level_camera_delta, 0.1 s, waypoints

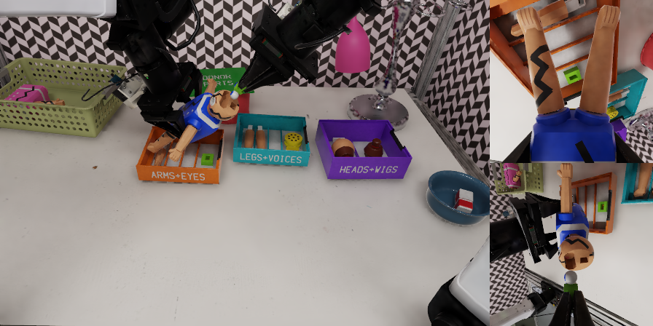R 12 238 461, -62 77 17, 77 63 -3, 5. L -90 352 527, 33 93 18, 30 -28 91, 60. Camera 480, 2 65 76, 100 -3 0

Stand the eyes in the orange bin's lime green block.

R536480496502503500495 L480470500502501498459
